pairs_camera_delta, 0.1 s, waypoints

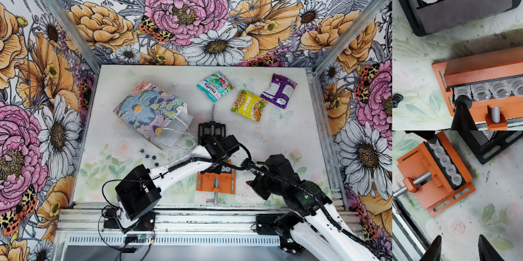R 209 180 767, -37 5 93, 61 -74 29, 41. L 46 149 839, -3 36 93, 96 28 -8, 0. Camera 912, 1 -35 -94

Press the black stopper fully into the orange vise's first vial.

R: position x=+0 y=+0 z=+0 rotation rx=+0.2 ry=-0.2 rz=+0.2 grip=+1 | L: position x=+0 y=+10 z=+27 rotation rx=+0.5 ry=+0.7 rz=-0.2
